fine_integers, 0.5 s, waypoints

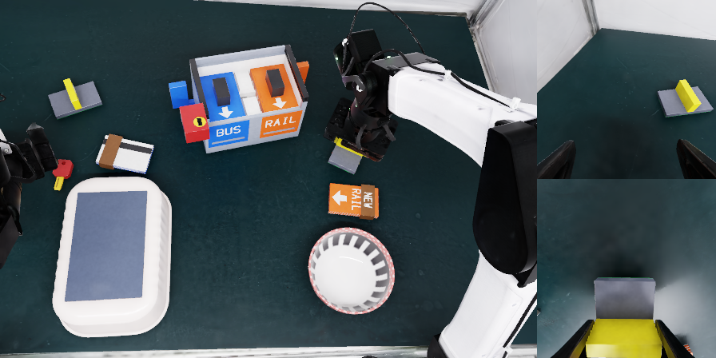R 392 -228 43, 19 -10 -98, -48 -88 -1, 52. L 381 345 82, 86 29 -42, 30 -95 -4, 89. Camera 1 2 714, 43 -10 -90, -5 -99 9
39229,-22813,4288,29811,-7559,3320,5193,38056,34547,8230,-24666,-3457,-15718,8880

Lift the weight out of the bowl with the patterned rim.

40346,-23137,3178,29499,-7881,3947,1077,38057,34548,8233,-24664,-3457,-15718,8880
